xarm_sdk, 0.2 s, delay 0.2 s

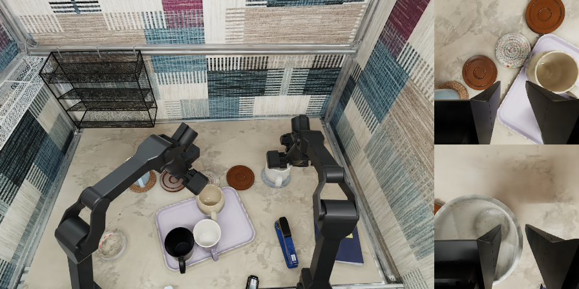R 445 -334 71, 31 0 -95, 2 -100 0, 34. L 362 38 147, 26 -17 -95, -67 -74 -5, 35. Camera -101 -60 883, 63 -1 -78, -4 -100 -2
right.set_servo_cartesian([445.0, -333.9, 71.0, 179.7, -17.8, 1.5])
right.set_gripper_position(332)
left.set_servo_cartesian([361.9, 38.1, 146.6, -177.0, -17.8, -42.7])
left.set_gripper_position(341)

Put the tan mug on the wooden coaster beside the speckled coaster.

right.set_servo_cartesian([444.8, -334.1, 70.9, 179.7, -17.8, 1.5])
right.set_gripper_position(334)
left.set_servo_cartesian([346.1, -5.8, 117.6, -176.1, -17.8, -48.6])
